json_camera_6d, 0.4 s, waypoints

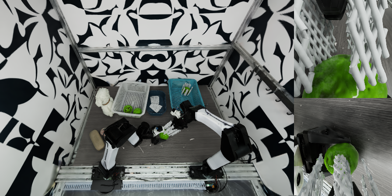R 174 209 862, -57 58 59, 80 24 54, 18. L 119 273 913, 93 11 35, 14 77 -62, 70. Camera 907, 0 -63 -78
{"right": {"position": [0.174, 0.209, 0.862], "rotation": [-0.175, -0.782, 0.599, 0.804, 0.238, 0.545], "gripper": 0.018}, "left": {"position": [0.119, 0.273, 0.913], "rotation": [0.339, -0.629, -0.700, 0.142, 0.769, -0.623], "gripper": 0.070}}

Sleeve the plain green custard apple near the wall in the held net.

{"right": {"position": [0.171, 0.218, 0.869], "rotation": [0.041, -0.682, 0.731, 0.821, 0.440, 0.364], "gripper": 0.019}, "left": {"position": [0.119, 0.273, 0.913], "rotation": [0.338, -0.629, -0.700, 0.142, 0.769, -0.623], "gripper": 0.059}}
